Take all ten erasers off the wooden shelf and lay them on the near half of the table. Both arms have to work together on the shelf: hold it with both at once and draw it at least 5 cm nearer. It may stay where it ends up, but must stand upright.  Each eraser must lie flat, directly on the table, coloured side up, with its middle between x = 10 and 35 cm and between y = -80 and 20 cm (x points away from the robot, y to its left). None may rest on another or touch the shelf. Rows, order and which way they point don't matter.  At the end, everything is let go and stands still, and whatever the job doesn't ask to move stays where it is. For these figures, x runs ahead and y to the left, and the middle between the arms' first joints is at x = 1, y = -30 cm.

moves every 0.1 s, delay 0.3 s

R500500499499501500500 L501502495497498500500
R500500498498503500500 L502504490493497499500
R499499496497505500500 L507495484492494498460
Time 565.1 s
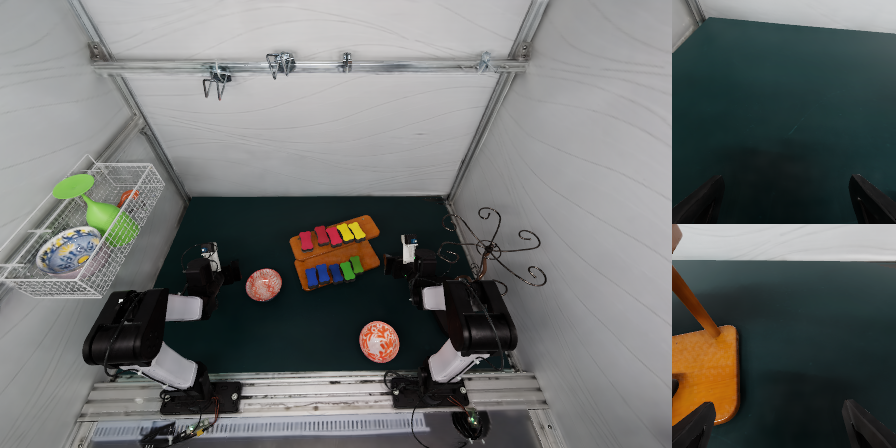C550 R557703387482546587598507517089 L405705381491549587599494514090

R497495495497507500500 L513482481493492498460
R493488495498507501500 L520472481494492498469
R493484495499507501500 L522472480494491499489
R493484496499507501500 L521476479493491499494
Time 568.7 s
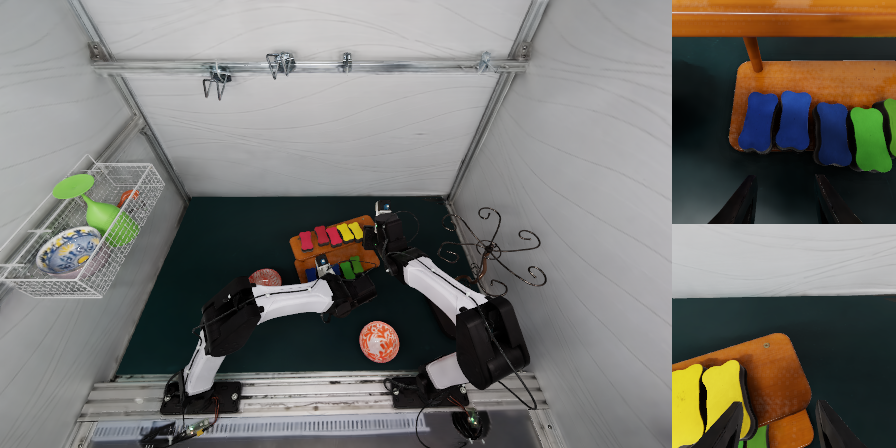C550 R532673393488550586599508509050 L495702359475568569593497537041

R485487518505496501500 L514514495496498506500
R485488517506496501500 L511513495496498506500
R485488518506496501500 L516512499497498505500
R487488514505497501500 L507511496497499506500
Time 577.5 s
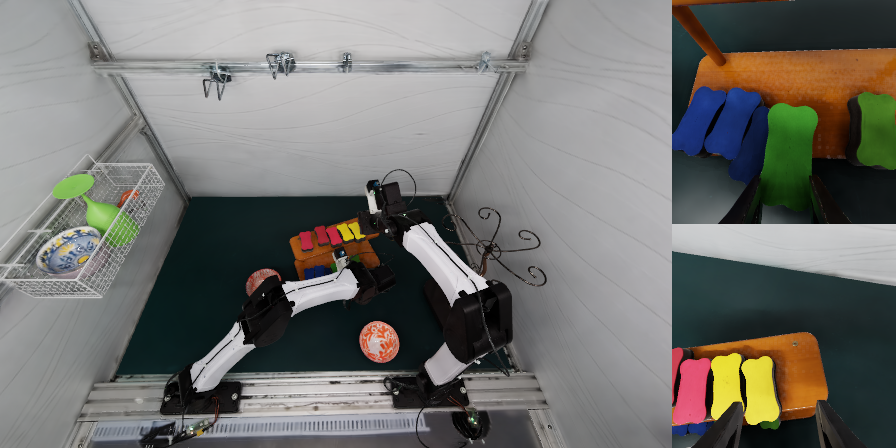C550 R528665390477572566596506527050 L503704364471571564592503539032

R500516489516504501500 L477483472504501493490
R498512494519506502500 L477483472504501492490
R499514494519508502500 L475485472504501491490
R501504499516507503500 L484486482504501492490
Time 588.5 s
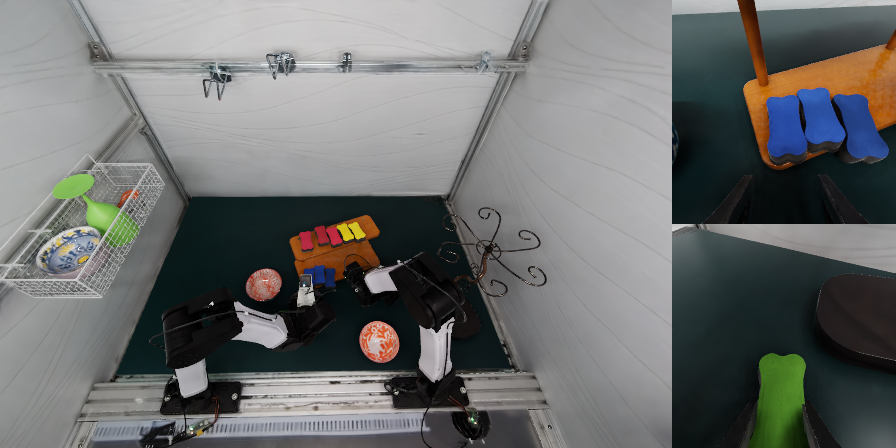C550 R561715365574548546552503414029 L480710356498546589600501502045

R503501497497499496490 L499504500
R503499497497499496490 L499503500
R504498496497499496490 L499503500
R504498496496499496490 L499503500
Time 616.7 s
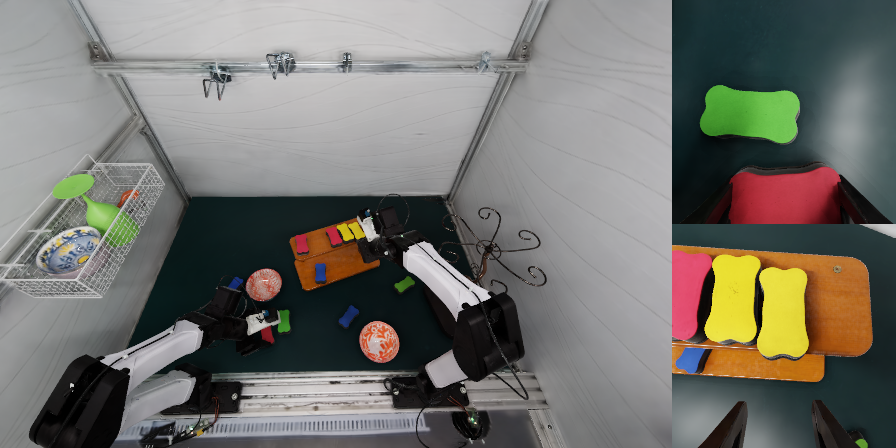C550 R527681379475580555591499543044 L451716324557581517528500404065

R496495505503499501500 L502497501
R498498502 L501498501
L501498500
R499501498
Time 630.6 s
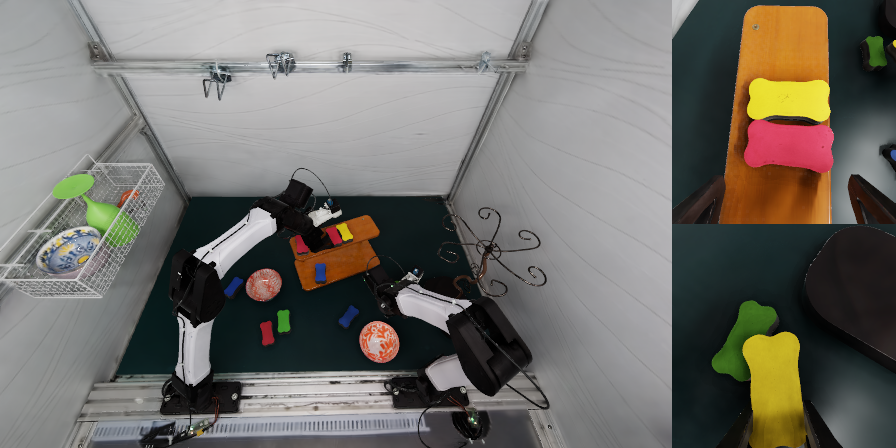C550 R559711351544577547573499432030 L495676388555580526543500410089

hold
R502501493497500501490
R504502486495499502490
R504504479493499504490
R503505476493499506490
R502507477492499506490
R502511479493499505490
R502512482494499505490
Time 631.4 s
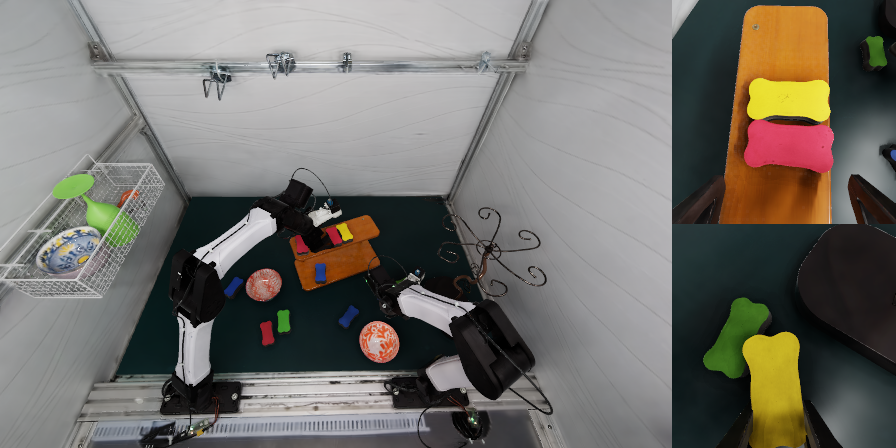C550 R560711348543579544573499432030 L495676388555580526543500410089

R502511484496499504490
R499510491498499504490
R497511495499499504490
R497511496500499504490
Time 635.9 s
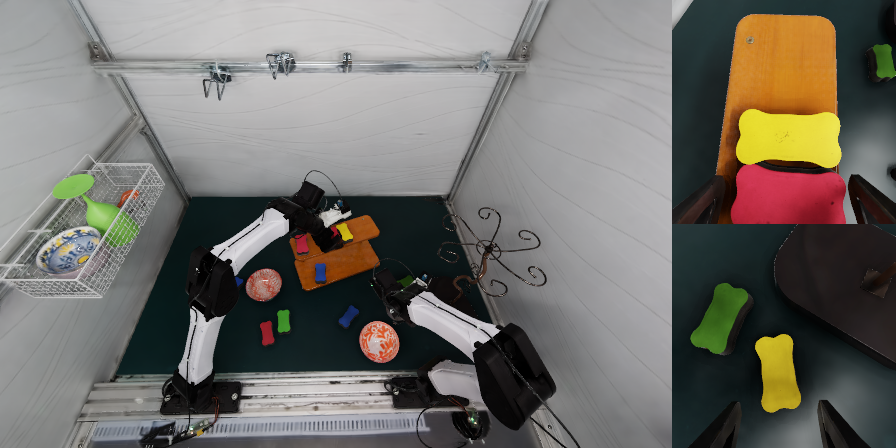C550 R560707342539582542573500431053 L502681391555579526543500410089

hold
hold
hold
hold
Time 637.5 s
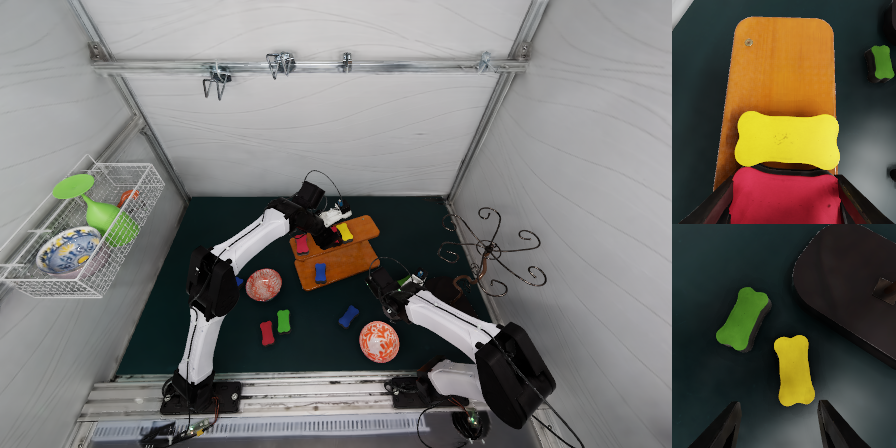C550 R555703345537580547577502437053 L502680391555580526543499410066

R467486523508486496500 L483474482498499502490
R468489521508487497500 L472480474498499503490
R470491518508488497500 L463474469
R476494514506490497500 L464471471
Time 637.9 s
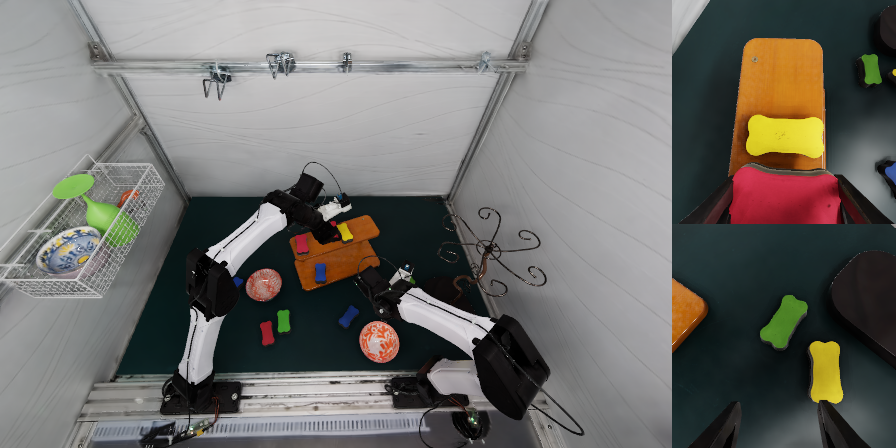C550 R546699350533575557586502448053 L502673389555580525543499410066

R477495513506491498500 L462471474504499500490
R477496513506492498500 L461479474503499500490
R475497513506491498500 L458487469
R480498511505493499500 L470487479
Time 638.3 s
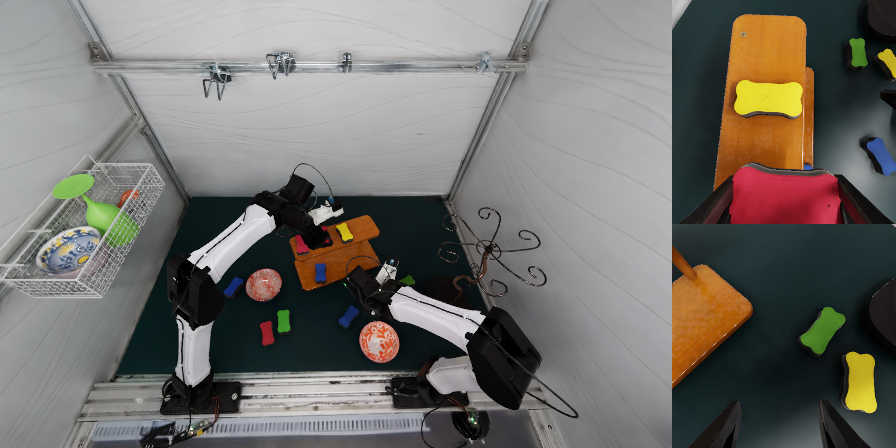C550 R538697353528571565591503459053 L493667382553581525543499410066

R480498510505493499500 L471487479503500499490
R479498510506493499500 L469490476
R475500510506492499500 L462494469
R480500509505494499500 L471490477
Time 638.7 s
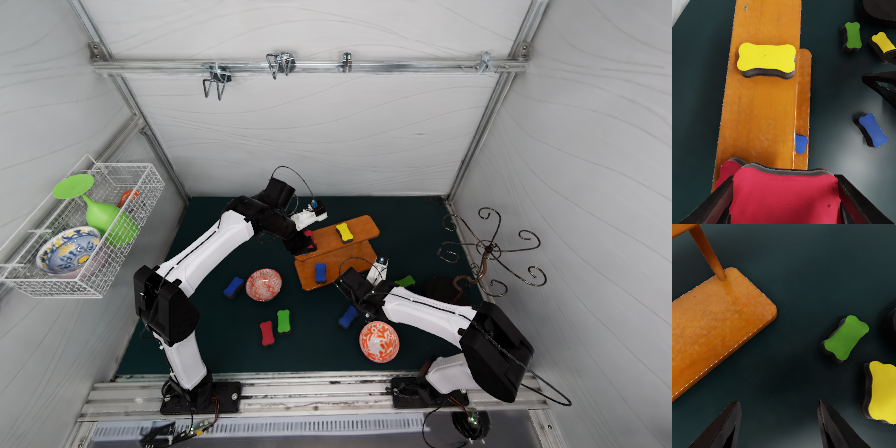C550 R533696356524567570594503466053 L483665375552581526544500410066

R480500509506494500500 L472491477503500498490
R478500509507493500500 L471497473
R474501509507492499500 L463503467
R481503507505494499500 L472498475
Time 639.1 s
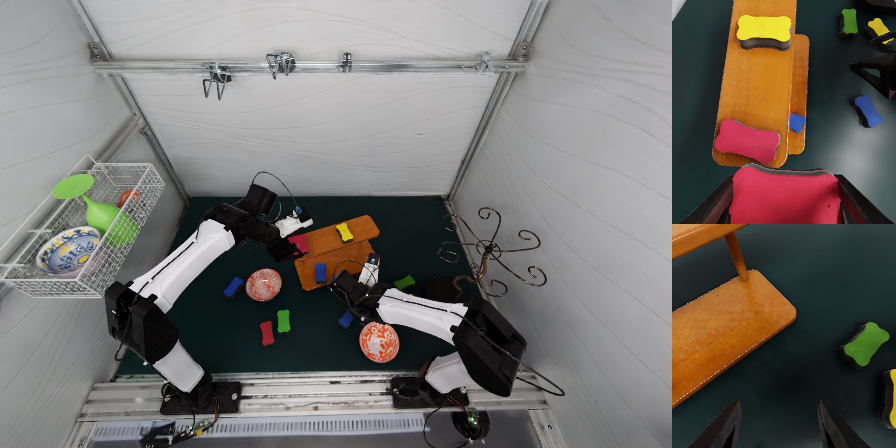C550 R527696357520564574596502472053 L473664368552581527544501410066

R482505506505494499500 L473498475501500499490
R480504506506493499500 L471504472
R477506505507492499500 L464511467
R482508504505494499500 L472508472
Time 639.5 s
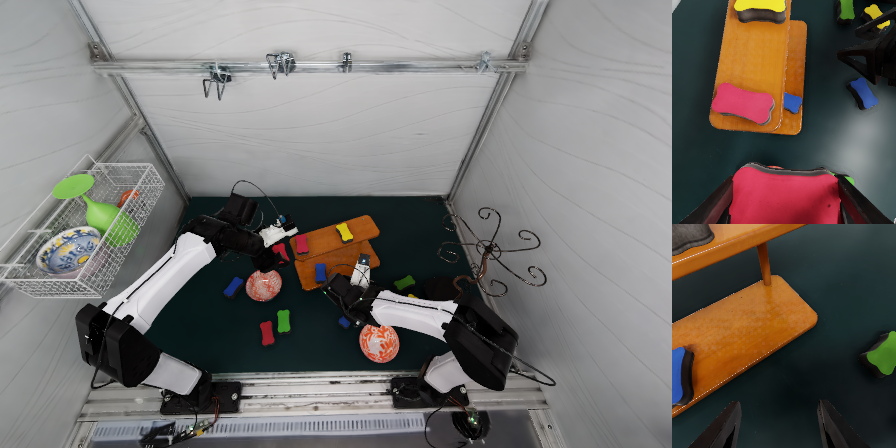C550 R521696358515560578598503479053 L464664361553580528545502411066

R484509504505494499500 L474508471499501499490
R483510503505494498500 L472512470
R480512502506492498500 L465517466
R484512501505494498500 L474512471
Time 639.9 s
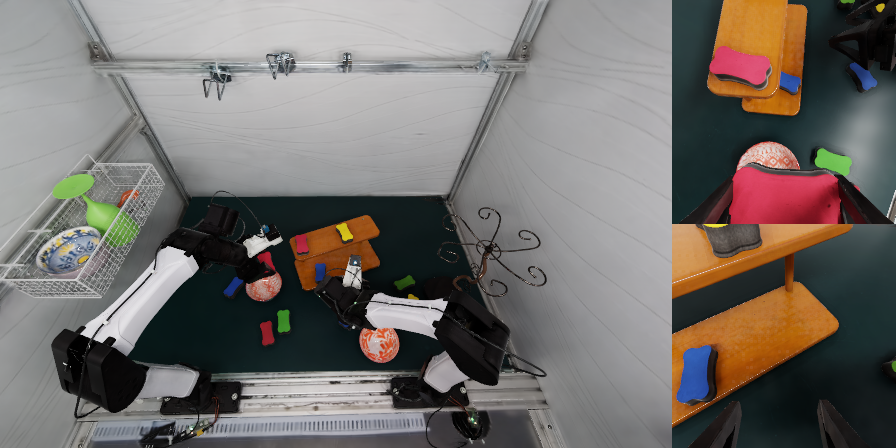C550 R514696360509556583599504486053 L455667355552580529546502411066

R484512502505494498500 L477513471499502499490
R482511502506493499500 L476517471
R479513502506492499500 L469523467498501499490
R485511501505494499500 L479516473
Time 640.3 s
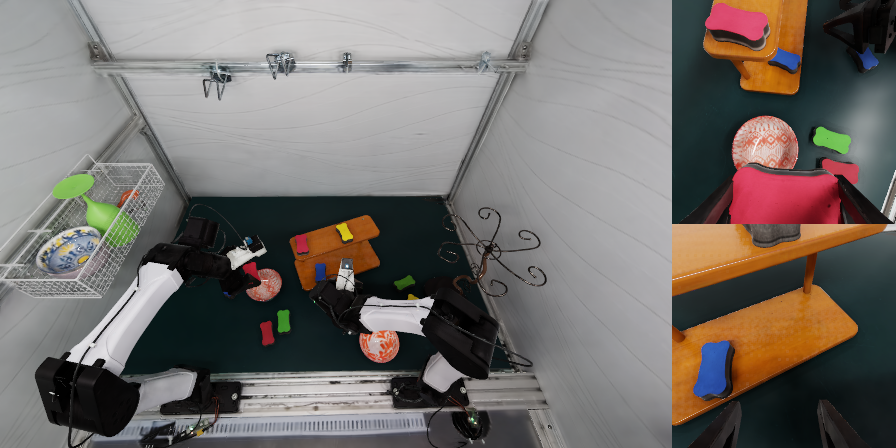C550 R509698360505552586600503492053 L445671349552580530548502412066

R485510502505494499500 L483520475500502498490
R485510501506494499500 L483525477500502498490
R483513500506493499500 L478533476500501497490
R483514500505493499500 L481535486503502498490
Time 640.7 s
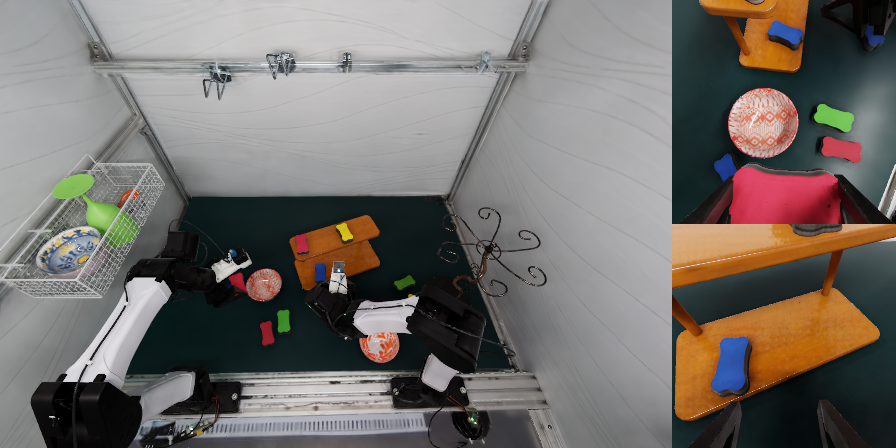C550 R503700360500547588600502499053 L436676343551580531549502413066

R484512501505493499500 L486536495507503498490
R485510502505494500500 L488537502509503499490
R490508501504495500500 L493525503508502499490
R491509501503495500500 L497527503506502499490
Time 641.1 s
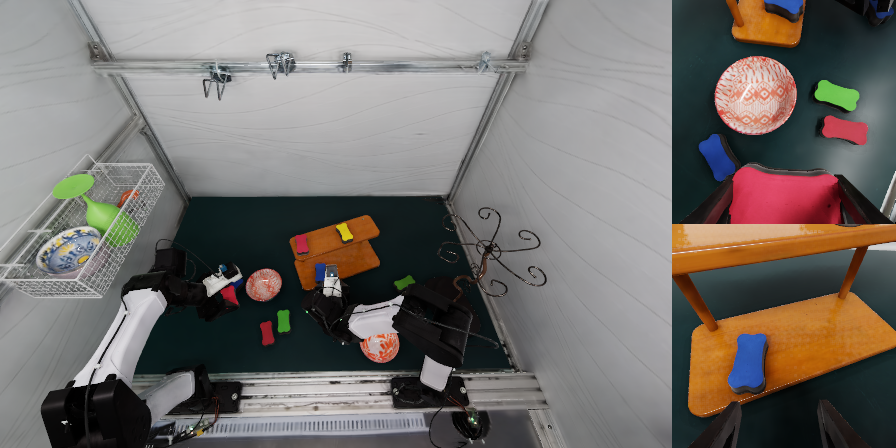C550 R498703360495544590600500505053 L428688339551580532551501414066

R491510501503495500500 L500531502504502498490
R491512501503495499500 L501538499501501497490
R493511500502496499500 L501527498
R494509500501496500500 L502520499502500498490
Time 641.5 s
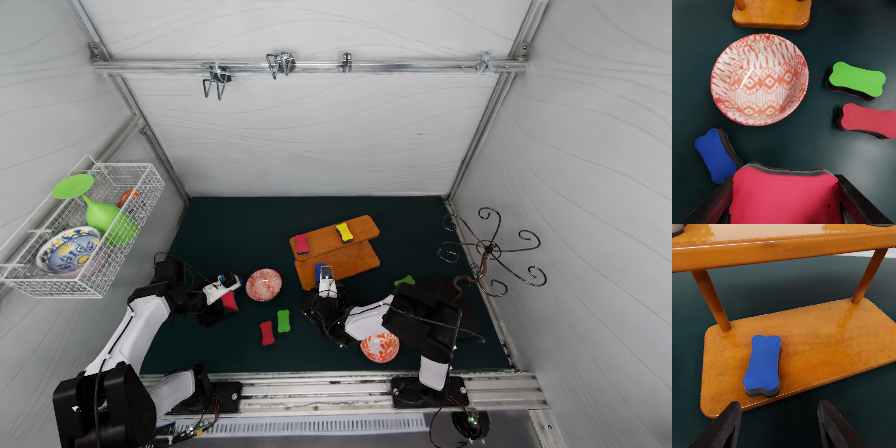C550 R495704361492540591600499509053 L425698340551578536550506414066

R494508501501496500500 L502517500503500498490
R494510501501496500500 L503521496
R494511501501496500500 L503520494
R494511500500496501500 L502515493498499498490
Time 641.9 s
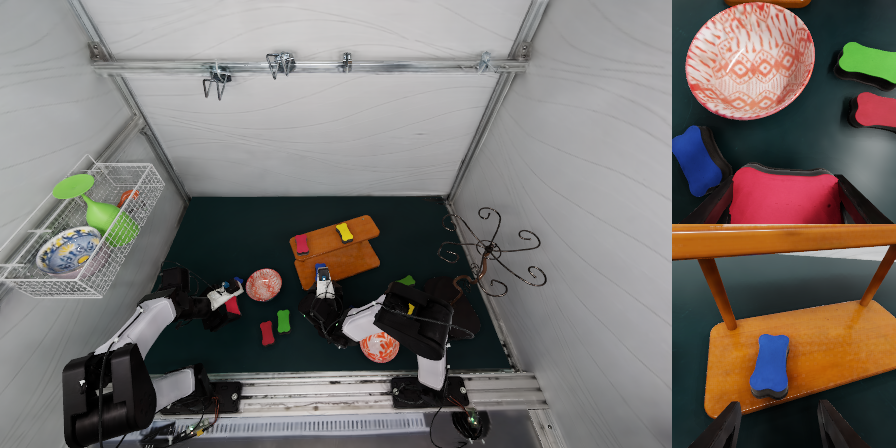C550 R493706361490539592599498511053 L425706341552578536550507414066

R495510500499496501500 L502511492497499498490
R496510500498497501500 L502510489495498498490
R496511500497496501500 L502512487494498498490
R496512500497496501500 L502513485493497498490
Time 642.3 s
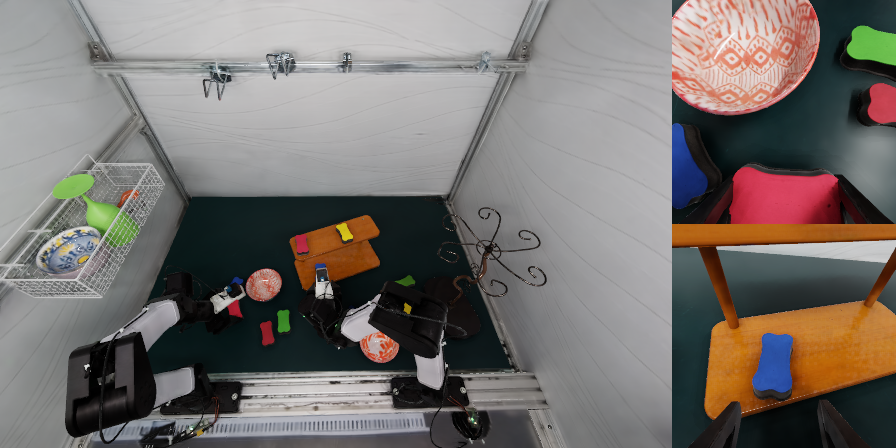C550 R492707362490538592599497512053 L425711341552578536550506414066

R495513500497496501500 L501514485493497498490
R496512499497497501500 L501511486494497499490
R496511500497497501500 L501508488494497499490
R496508500498497502500 L501506489495497499490
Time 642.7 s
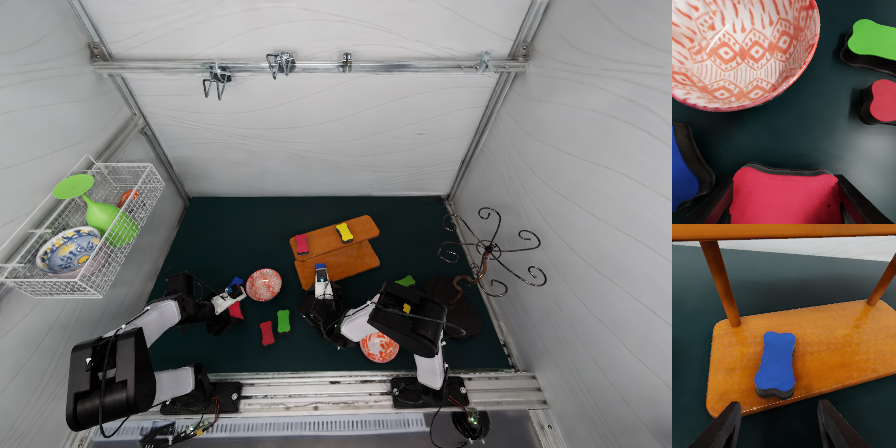C550 R492708361489539591599497513053 L425713340552578534550504414066

R496508500498497502500 L501506489495498499490
R496508500498497502500 L501506489495498499490
R497508500498498502500 L501506489495498499490
R497506500 L501505490496498499490
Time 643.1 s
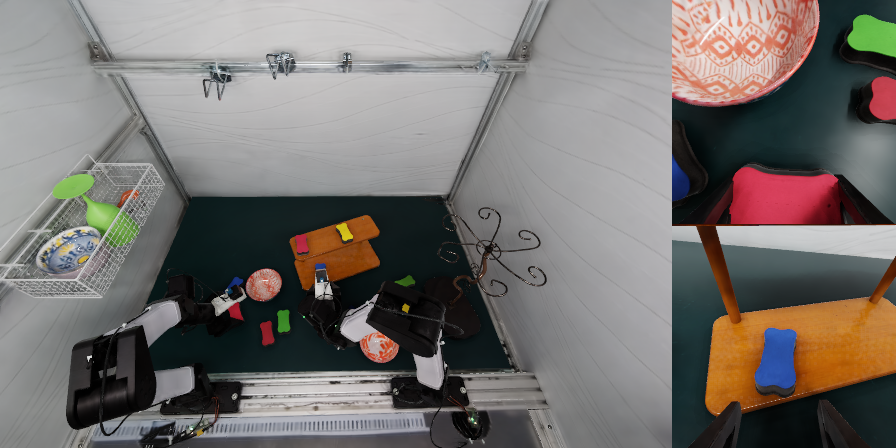C550 R492709361489540591599497514053 L425714339552578534551503414066

R498503500 L500503492497498500490
L500501496
hold
hold
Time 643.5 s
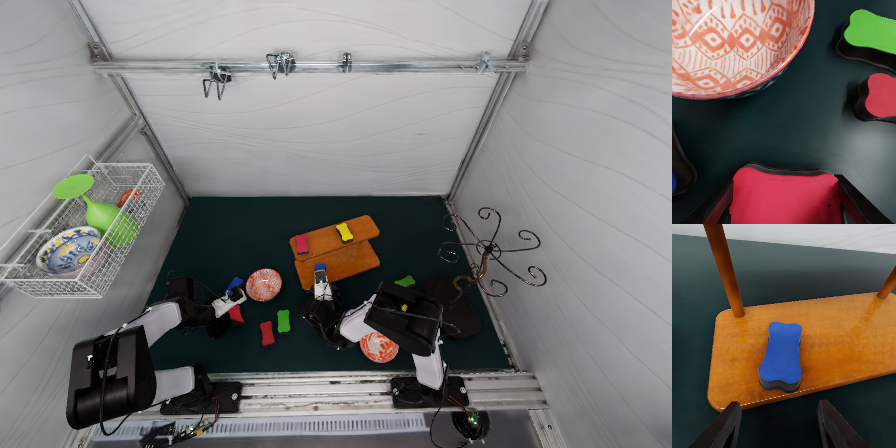C550 R490711361486541590599497516053 L425716337552579532552500415066

R502501501
R503502501
R502502500
R502501500
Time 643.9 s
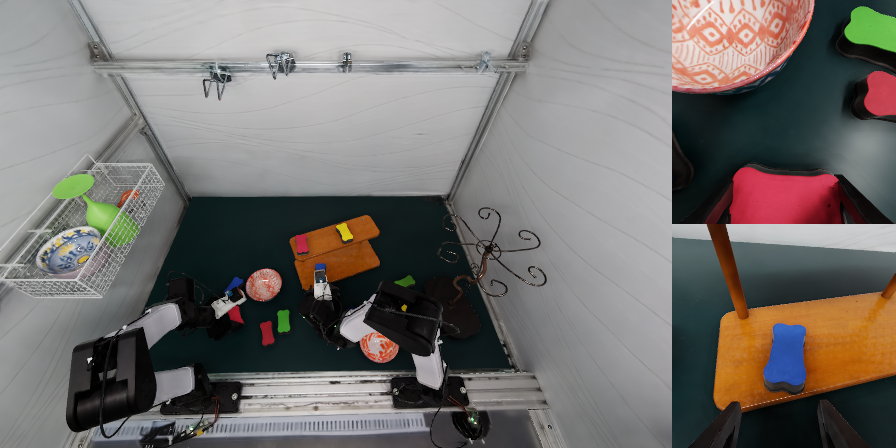C550 R490710361485541590599499516053 L425715337552579532553500415066

hold
hold
R499501504500499499500 L500500499500501500524
R497501508501498499500 L500499499500501500524
R494502515501497499500 L501499498499501500517
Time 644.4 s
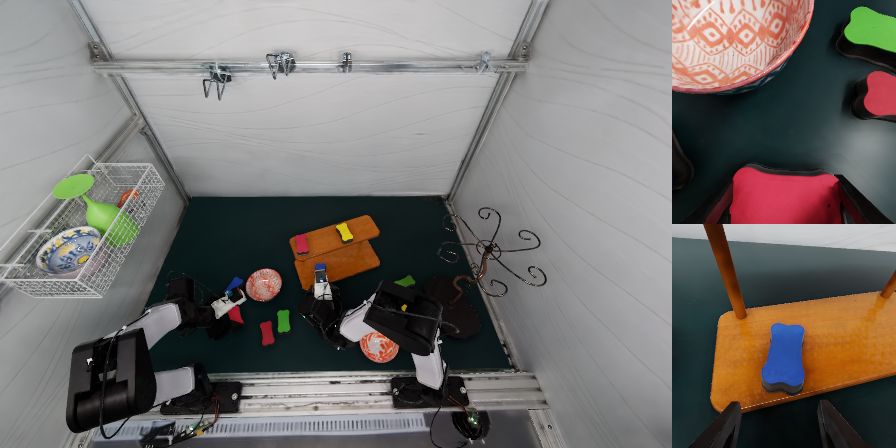C550 R490711361486541590599499516053 L425715337552579532553500415066

R490501519501496500500
R487498521502495501500 L500494496498501499500
R484495521502495502500 L500489493497501499500
R486495516502496502500 L499483494
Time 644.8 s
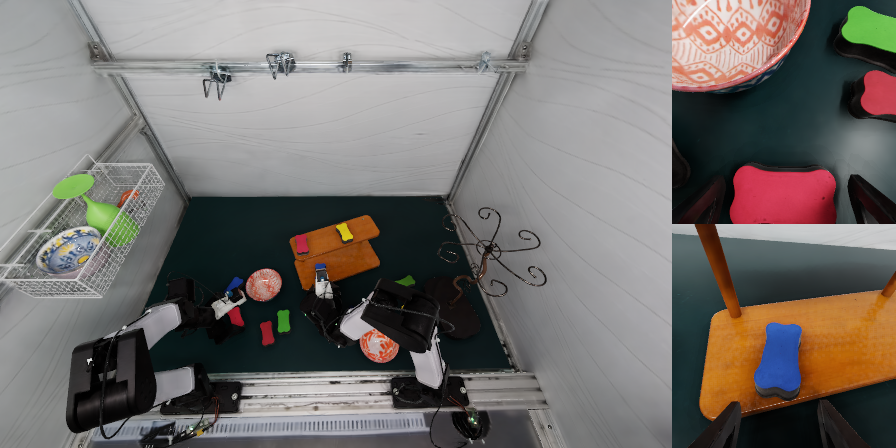C550 R491714364486542590599498516053 L425715336552580531553499415088

R487495512502497501500 L498479499501502500500
R490496509502497501500 L497480501
R491495507 L498484500
R494496507501499501500 L498487502
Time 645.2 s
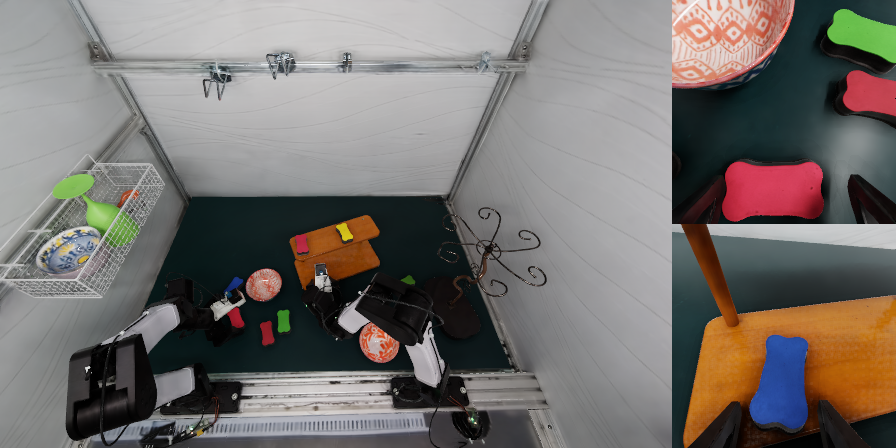C550 R489714369484542590598499518053 L425712334552580529553496415088

R496496506501501501500 L497488505502501500500
R497496506 L496487508504500500500
R499498505501502500500 L495487510505500500500
R500498505 L496488509505500500500
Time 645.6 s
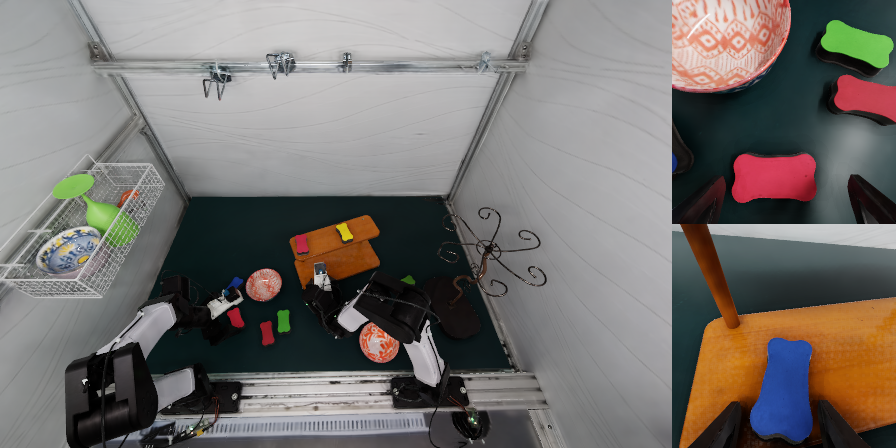C550 R489715370484541590598499518053 L425709333552580528552496415088

R499497504 L498490508504500500500
R499497504 L499492507503501500500
R499497504 L499493506
R499497504 L499493506
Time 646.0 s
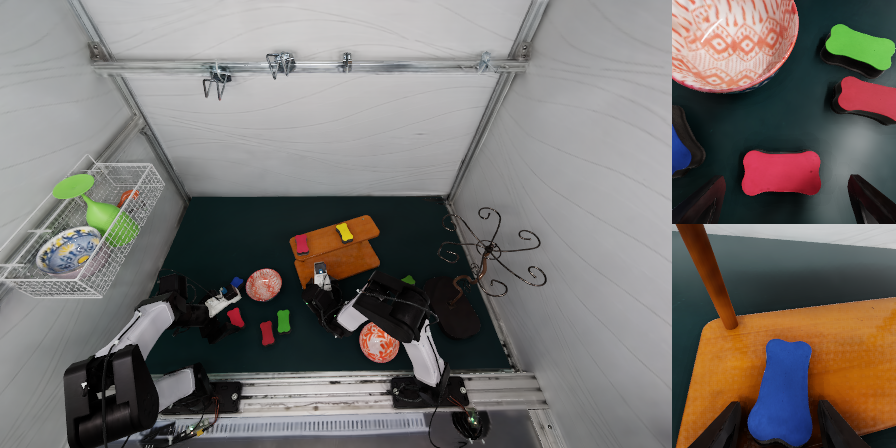C550 R489715371484542590598498518053 L424708334552580530553498415088

R499497504 L500493506
R499497503 L500495505
R499497502 L500497503
R500498501
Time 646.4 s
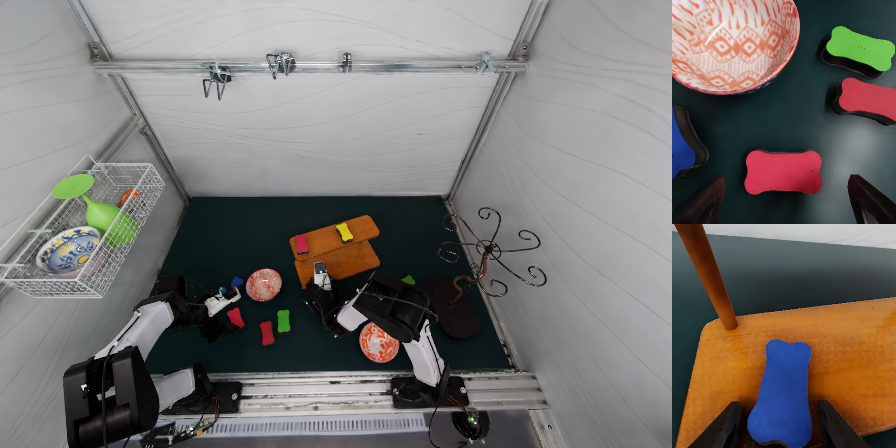C550 R489715371484541590598499518053 L424707335551580531553499415088

hold
hold
hold
hold
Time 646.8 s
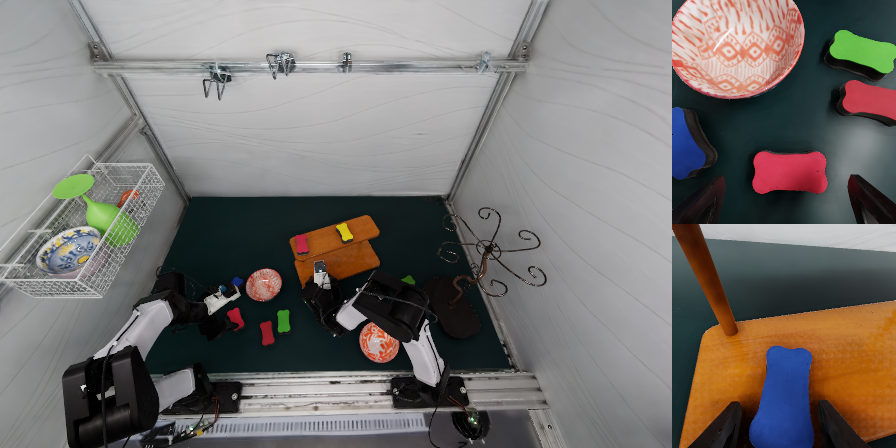C550 R489714372485540590599499517053 L423706336551580532552500415088

hold
hold
R500500500500500499464 L501499501499496499500
R500500500500500499464 L501497502498492499500
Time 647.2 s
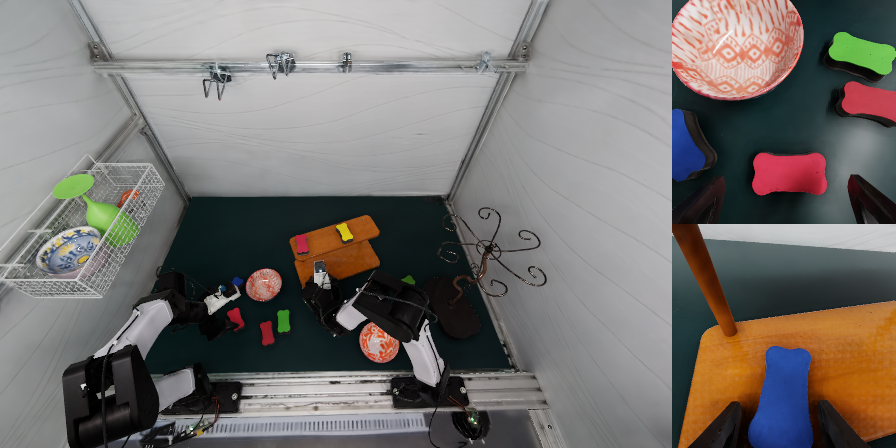C550 R489714372485540590599499517053 L424706336552579532552500415088

R500500500500500500482 L502493504498488500500
R499500500500500500488 L502490506500484502500
R501497499499500498488 L504486508501480503500
R503494498498500497488 L504484511501476503500
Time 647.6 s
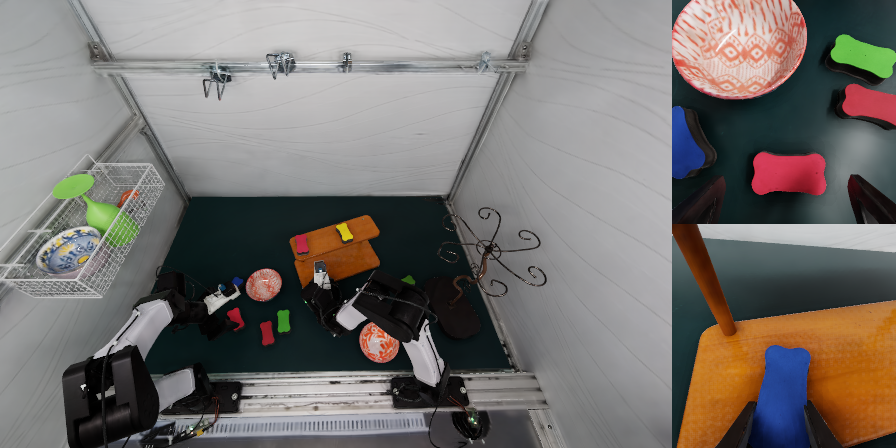C550 R489714372486541590599498516030 L424705336552579533557498418088

R504484497498501497490 L506485512500472502462
R505473496498502498490 L507485513499469500462
R508468487498507500490 L508484515500468500479
R510467480499511503490 L508483518501466499500
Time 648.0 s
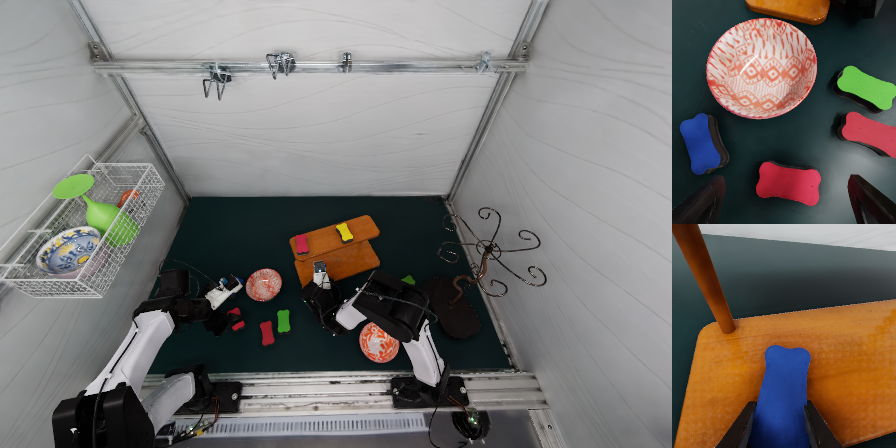C550 R489715372487542590599496516030 L428698339545578543568501427071

R510475467498513502490 L509480522503466499500
R509484457497513501490 L510476526505465498500
R510490464498512500490 L505476527507469498500
R512491464498513501490 L509476529508469498500
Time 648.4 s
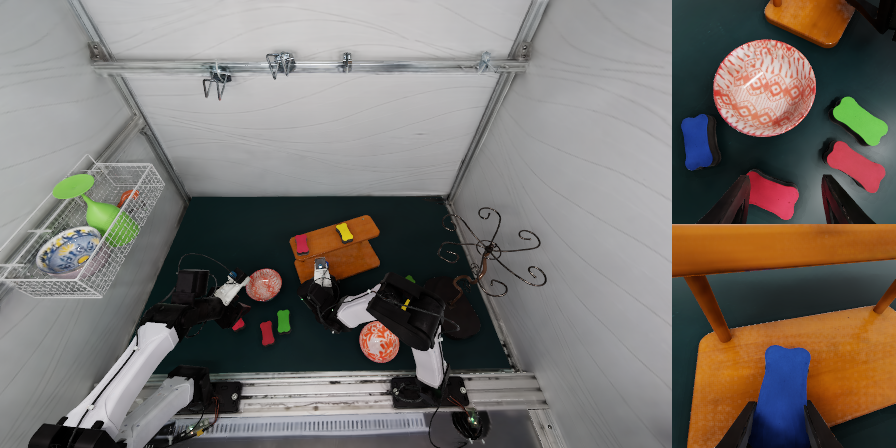C550 R491706367493544590600496509030 L435694339536580548581499442051

R514489462498514501490 L515476530508468498500
R512488471499511501490 L513478526508474498500
R510487469499510502490 L515476529509473497500
R513489469499511501490 L516476530509471497500
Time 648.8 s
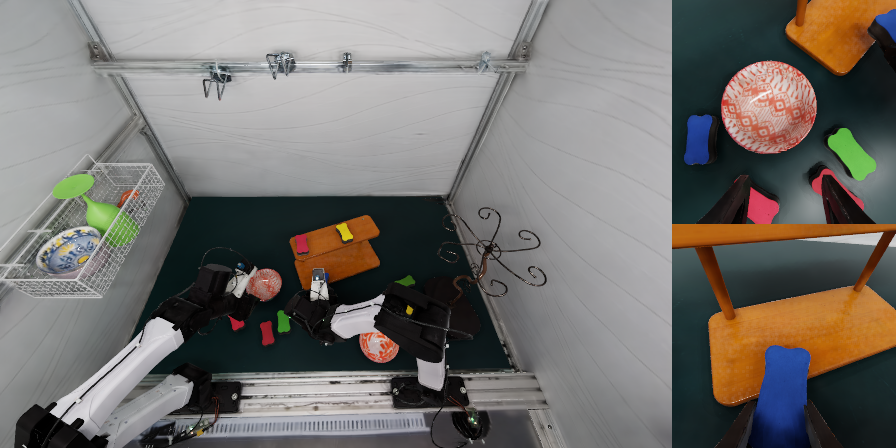C550 R491706355502547588600495500030 L442690343525581554591499460051

R512489475500509501490 L517479526508476498500
R510492473500508500490 L520481525507475499500
R512497473499508499490 L520482524506472500500
R510498479500507498490 L515485521506476501500
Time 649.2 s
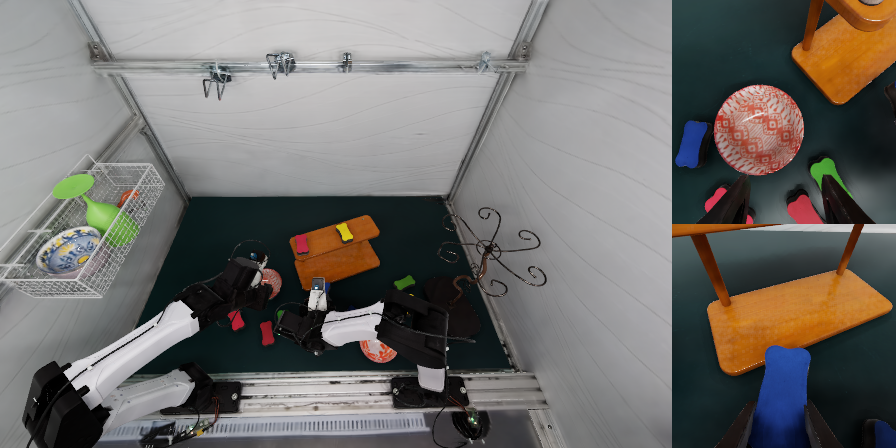C550 R490703346507549587600499493030 L452686348516580558597499475051

R509505481500506498490 L516486520506477502500
R510511483499505497490 L515486520505475504500
R509510486500504497490 L514486520505478504500
R503515491500502500490 L517487519506480503500
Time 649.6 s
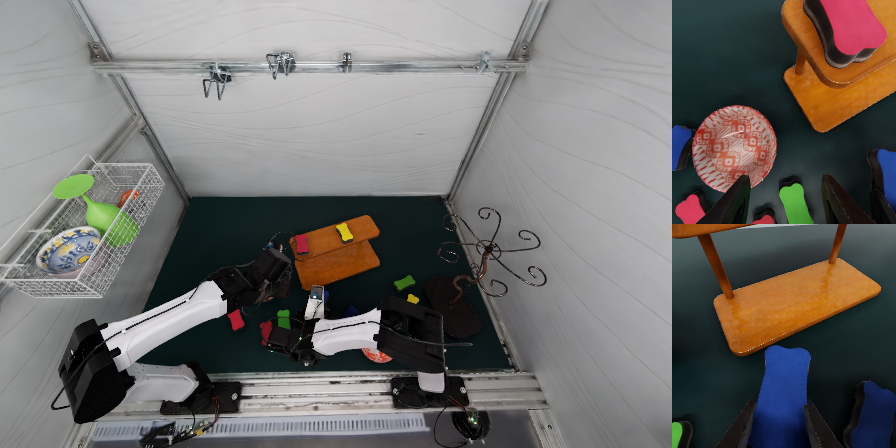C550 R490702339510551585599502488030 L461683353506580560600499492051

R500518496501502502490 L510488516506481503500
R498520498 L510488517507483504500
R501521497500500499490 L509490517507486504500
R504518496499499497490 L504492514506488504500
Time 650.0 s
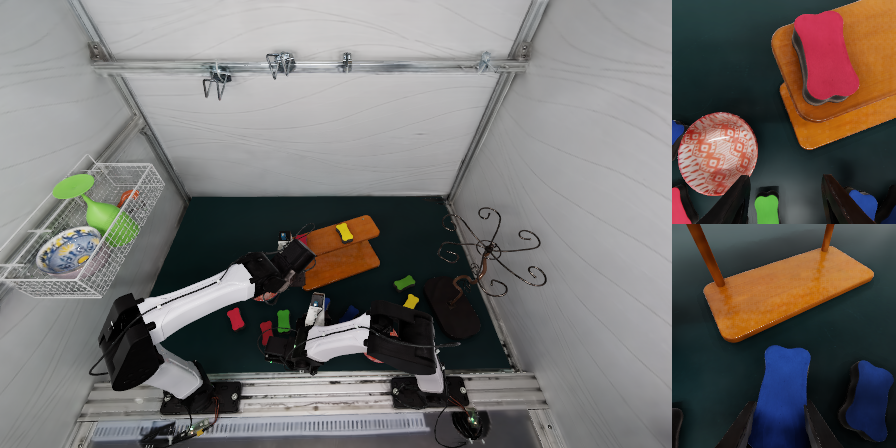C550 R490707336512551585599502485030 L470680359495580559600500508051

R506515495498498496490 L502492513506489504500
R507513495497498495490 L500493511506491504500
R507511495497498495490 L500494510506494503500
R507509495498498495490 L500496509506496503500
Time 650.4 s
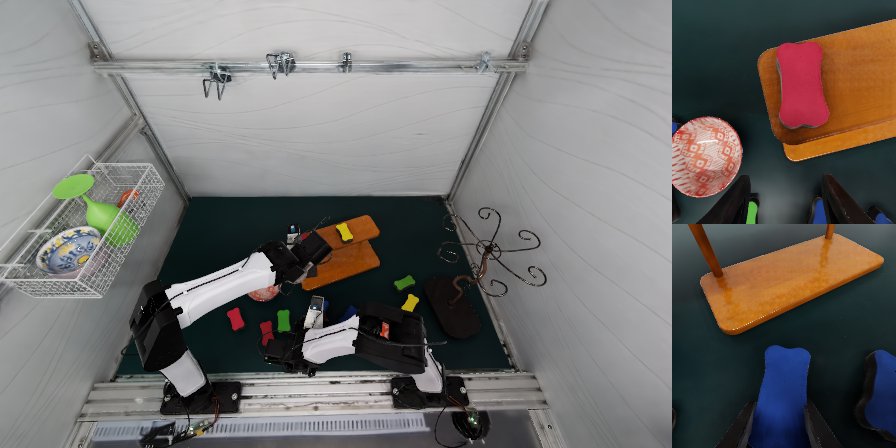C550 R489711336512551585599504484030 L475678364490580559599500517051

R507508495498498495490 L501496510506497503500
R508508495498499495490 L503496511506498502500
R508507495498499495490 L503496511506498502500
R507506495498499495490 L502496510506498502500
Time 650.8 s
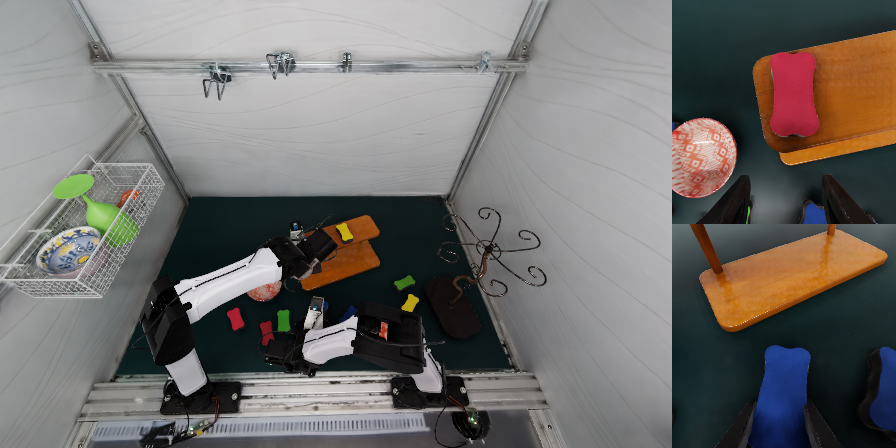C550 R489712336511552585599504485030 L477678365489580559598500519051

R506504496498499496490 L502495509506498501500
R504502498499499497490 L500495508506498502500
R503501499 L500495507506498502500
L500495507506498502500
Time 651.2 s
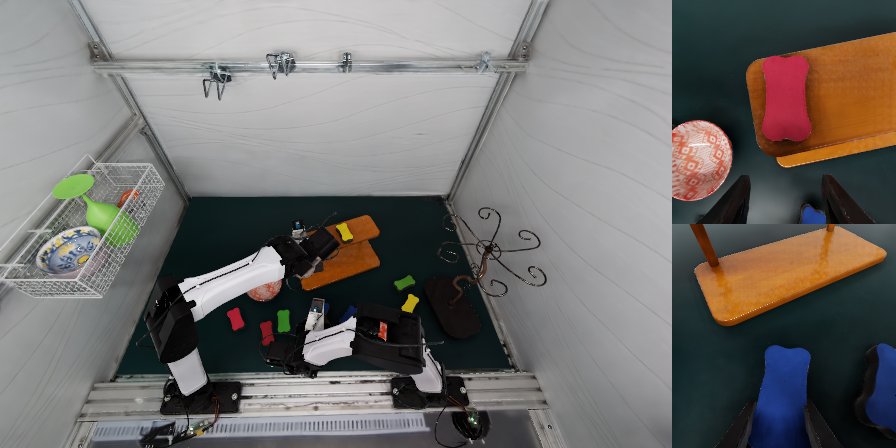C550 R490714335512553584599501485030 L478678366489580559598499519051

L500496507505498502500
L499496507505498502500
L499496505504498501500
L499497503503499501500
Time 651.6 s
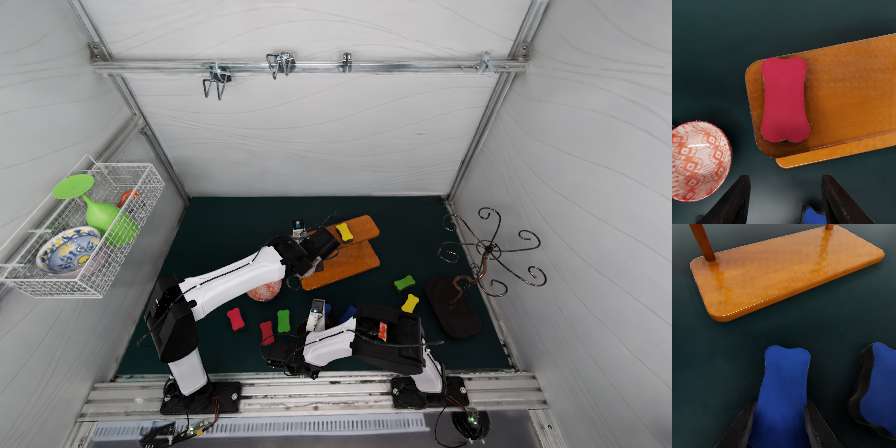C550 R491714335513553584599499486030 L478678367488579560598500519051

L499498501
hold
hold
hold
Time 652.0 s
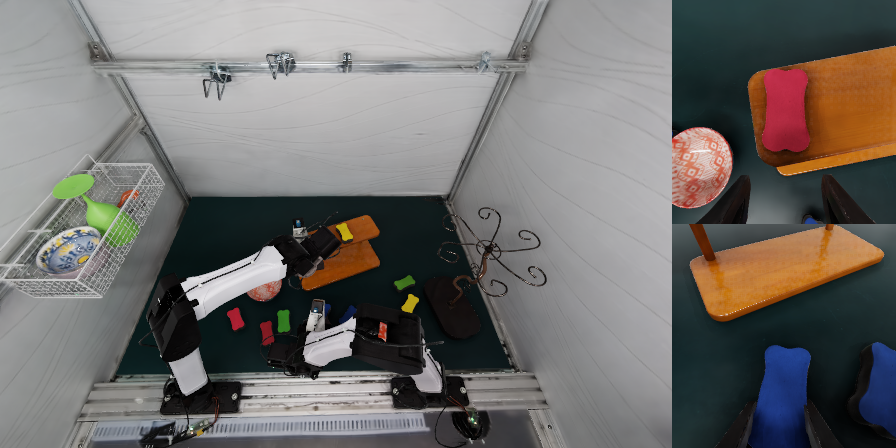C550 R491714335513553584599498486030 L478677368487577562598500521051

hold
R500499500500500501524 L501501505500502499500
R500499500500500500524 L502502511500503499500
R500498500500500500516 L502504518500504499500
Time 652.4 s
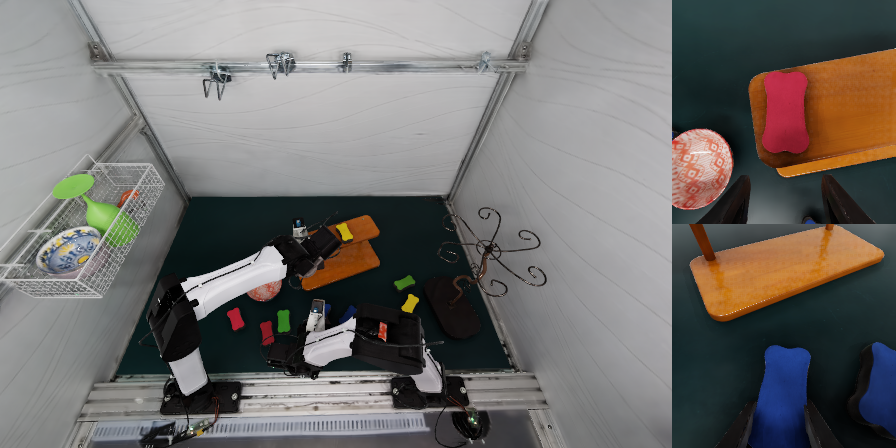C550 R491714335513553584599498486030 L478677368486577563598500521051

R500497500 L501506524499504499500
R502492498500501499500 L500508526499503498500
R505486497500501498500 L502508524498503498500
R503481496 L504505518499503497500
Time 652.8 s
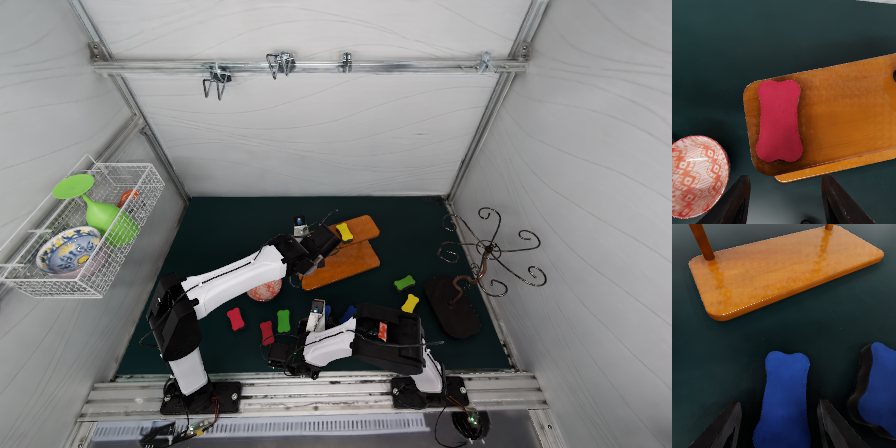C550 R491715335513553584599498486053 L478677372488576564598500519051

R499477496 L505504513499503497500
R496475497501502505500 L504503509499503498500
R496477498501502505500 L503503507498503498500
R497482499501502504500 L502504506498502498500
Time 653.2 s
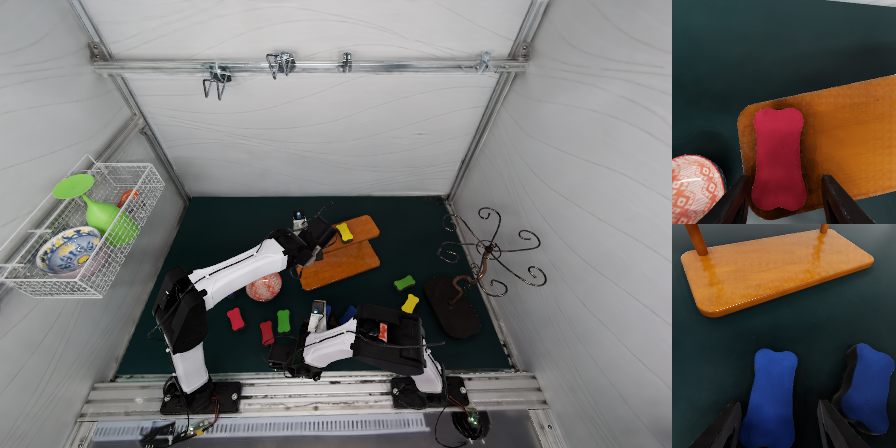C550 R493713334516553583599492487053 L477679378489576564598499518051

R495484500501502504500 L500504505498501499500
R493485500501501505500 L498504504498499499500
R491484499501500506500 L496504503498498500500
R491484499501500506500 L495504502
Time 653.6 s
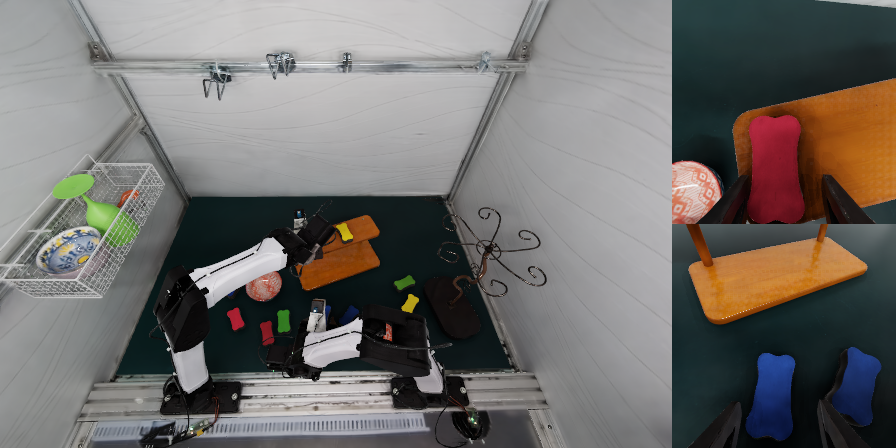C550 R493709333516553584599493486053 L477679379489576564598499517051

R492485500501500506500 L495503502
R493487501501501505500 L495503501
R495489501501501505500 L495503501
R495489501501501505500 L496503501
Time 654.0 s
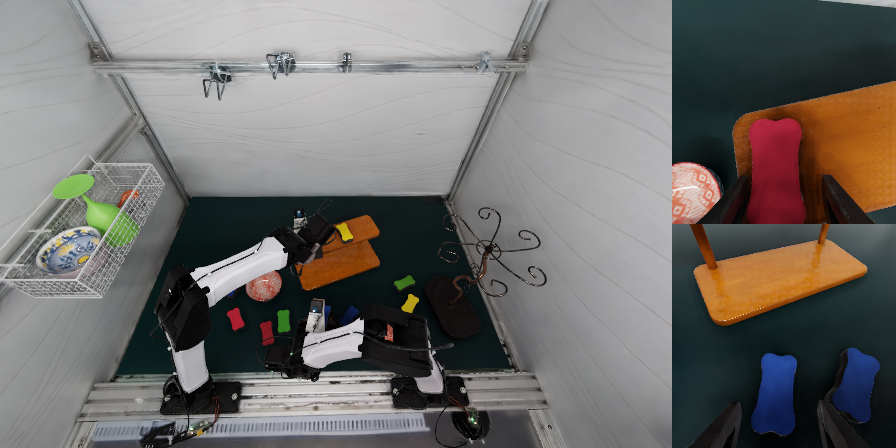C550 R492708332514553584599494487053 L477680380489576564598499518051

R495490501501501505500 L496503501
R495490501501501505500 L497503500
R495491501501501504500 L499503499
R496494501 L500502499
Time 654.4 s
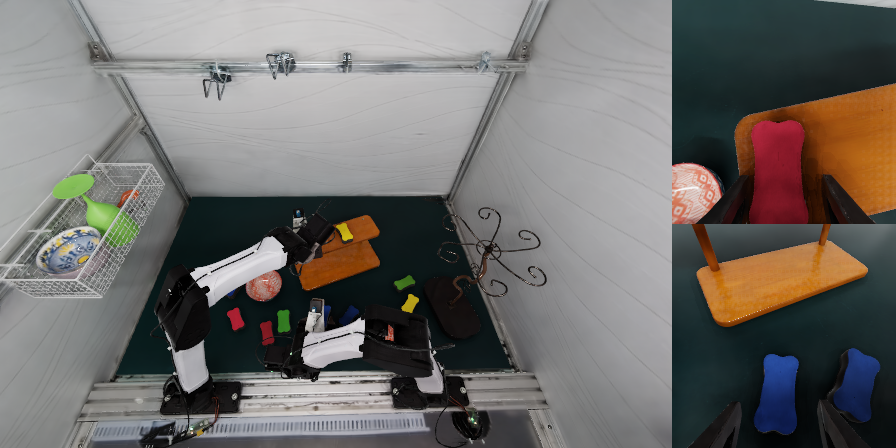C550 R492707332514553584599495486053 L476680380488576564598500519051

R499497501 L501502499
hold
hold
hold
